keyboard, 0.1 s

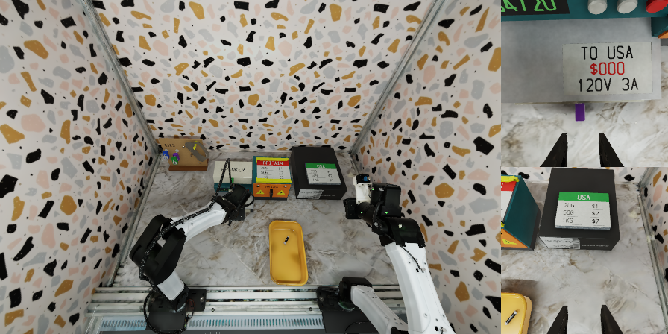R 370 653 372, 0 70 71, 100 -1 1, 30. L -58 835 420, 2 90 44, 100 -1 -3, 29. Camera 905, 1 78 63, 100 -2 0

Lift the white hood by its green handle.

R> x1 L> a1 f1 s1
